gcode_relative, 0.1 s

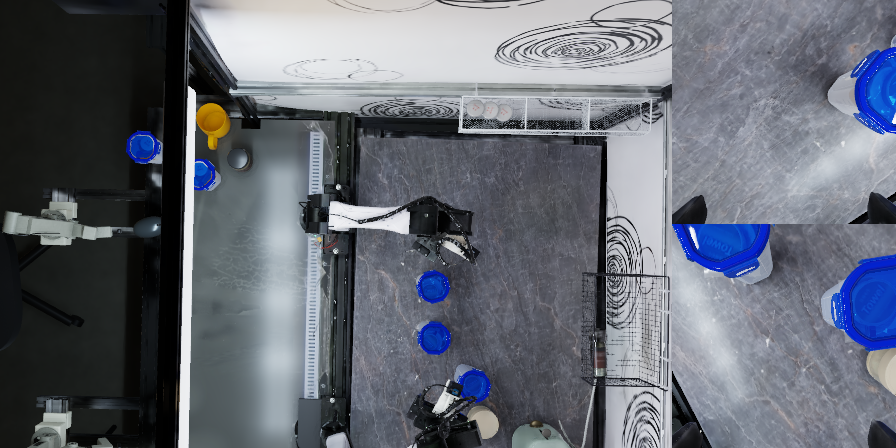R 266 -170 237, 10 28 -95, 92 -40 -2, 93. L 276 260 236, 29 -21 -93, -57 -82 1, 94. Camera 23 256 2016, -1 2 -100, 100 2 -1

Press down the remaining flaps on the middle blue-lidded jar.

T1 G91 G1 X-0.5 Y-3.1 Z1.0 A0.3 B-0.1 C-0.5 S94.6
